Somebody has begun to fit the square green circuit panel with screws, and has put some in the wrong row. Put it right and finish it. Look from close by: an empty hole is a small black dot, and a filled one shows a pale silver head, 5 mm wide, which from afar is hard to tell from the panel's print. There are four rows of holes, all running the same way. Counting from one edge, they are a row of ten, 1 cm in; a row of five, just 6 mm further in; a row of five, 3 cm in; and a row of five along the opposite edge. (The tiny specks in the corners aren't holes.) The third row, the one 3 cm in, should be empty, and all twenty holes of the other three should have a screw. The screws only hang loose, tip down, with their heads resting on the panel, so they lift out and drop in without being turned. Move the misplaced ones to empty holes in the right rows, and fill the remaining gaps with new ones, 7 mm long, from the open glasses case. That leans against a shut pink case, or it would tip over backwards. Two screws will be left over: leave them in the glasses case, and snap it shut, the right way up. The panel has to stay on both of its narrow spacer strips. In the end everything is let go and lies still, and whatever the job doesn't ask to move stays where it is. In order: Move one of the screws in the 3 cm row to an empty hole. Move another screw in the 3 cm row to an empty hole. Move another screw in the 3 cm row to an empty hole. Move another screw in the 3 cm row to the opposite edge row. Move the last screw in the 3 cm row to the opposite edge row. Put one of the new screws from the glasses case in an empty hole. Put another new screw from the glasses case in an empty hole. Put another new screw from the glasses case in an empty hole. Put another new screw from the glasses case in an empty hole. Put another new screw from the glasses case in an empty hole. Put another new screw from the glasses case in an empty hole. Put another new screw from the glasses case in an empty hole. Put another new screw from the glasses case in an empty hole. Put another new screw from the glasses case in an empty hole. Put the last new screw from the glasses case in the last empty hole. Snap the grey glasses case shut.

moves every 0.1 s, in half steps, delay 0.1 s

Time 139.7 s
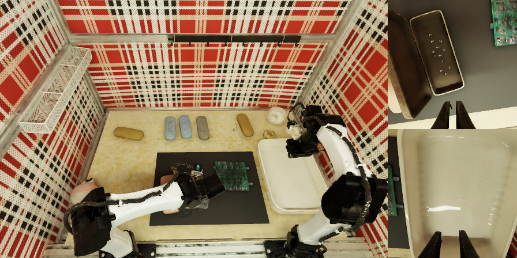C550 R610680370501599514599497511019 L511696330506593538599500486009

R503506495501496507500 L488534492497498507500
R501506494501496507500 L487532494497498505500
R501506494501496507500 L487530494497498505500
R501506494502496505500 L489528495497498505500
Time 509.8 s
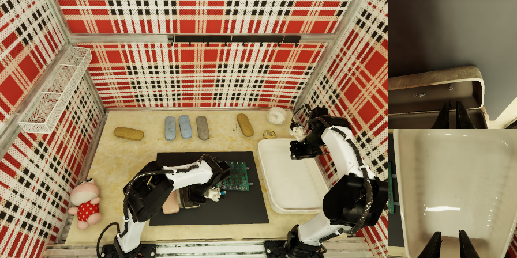C550 R612681369498599515599500513020 L505713335471596499496498400009

L503492499
L504494502
L505494503
L505496503
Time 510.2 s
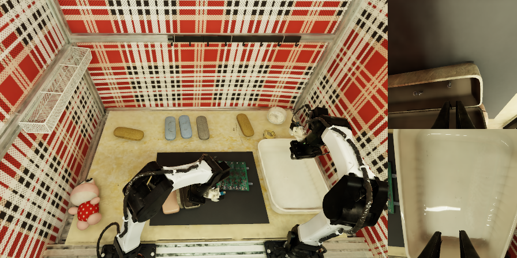C550 R612681369498599515599500513020 L505712335470595499496498400009

L504498502
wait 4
L502506501
L504512502
L503518504
L503524504
L502530505
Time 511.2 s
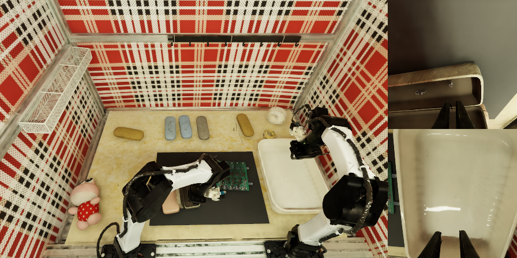C550 R612681369498599515599500513020 L505712335471596500496499400009

L499530502
L496528500
L494526499
L494526499
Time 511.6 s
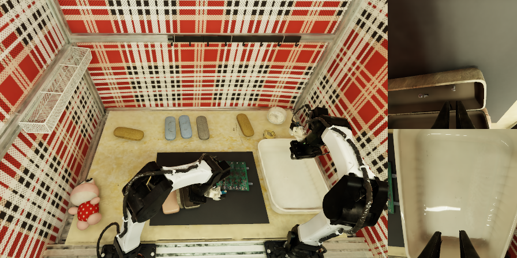C550 R612681369498599515599500513020 L506713336473596501496500400009

L493526497
L493526497
L493524497
L495518497
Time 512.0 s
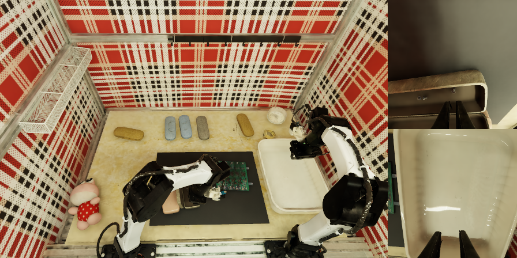C550 R612681369498599515599500513020 L506714336472596500496499400009

L498508499
hold
hold
hold
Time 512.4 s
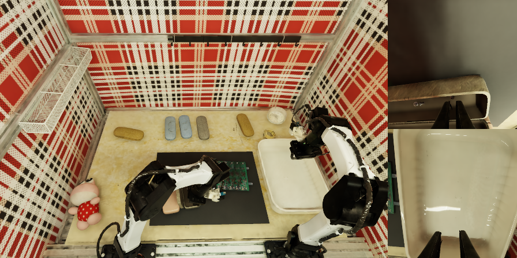C550 R612681369498599515599500513020 L505716336471596500496498400009

L499504502
L499510502
L499516502
L497516501
L498512499
L500506500
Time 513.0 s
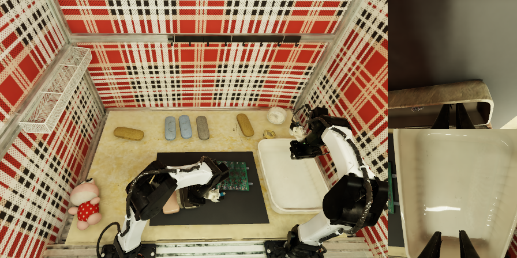C550 R612681369498599515599500513020 L505718336471596499496498400009

hold
hold
hold
L500502500
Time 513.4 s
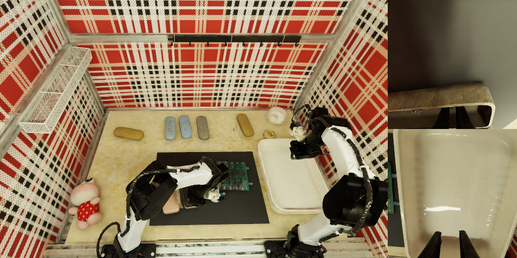C550 R612681369498599515599500513020 L505718336472596499496498400009

L500504500
L500504500
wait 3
L500502500500500500495
L500502500500500500495
hold
hold
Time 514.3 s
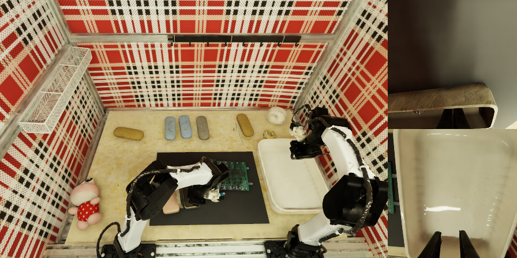C550 R612681369498599515599500513020 L505718336471596500496499400003

hold
L499502497500500500507
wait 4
L505480504505500494500
L510456507511500487500
L514442511513500482500
L518426513518500477500
L527416513516500481500
L531416509511500486500
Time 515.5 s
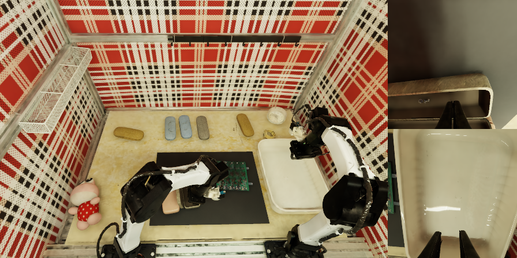C550 R612681369498599515599500513020 L506714337476597504496503400003

L538430505507500490500
L540440499505498494500
L541456493502482496500
L542470491499466497500
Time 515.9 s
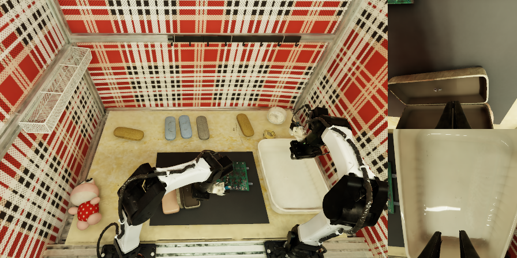C550 R612681369498599515599500513020 L511706338481598508496507400003

L544482492496452498500
L543486490496444498500
L546482487497440496500
L549480486497436496500
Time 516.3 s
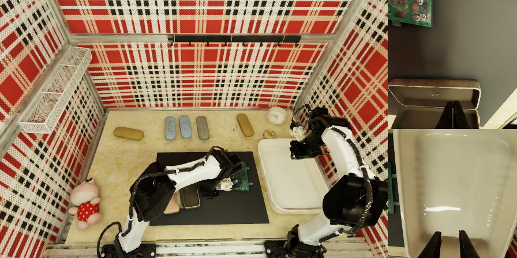C550 R612681369498599515599500513020 L519705339480598502518506402003

L549480486497436496500
L549482486497434496500
L548482483496434498500
L548482483496434498500
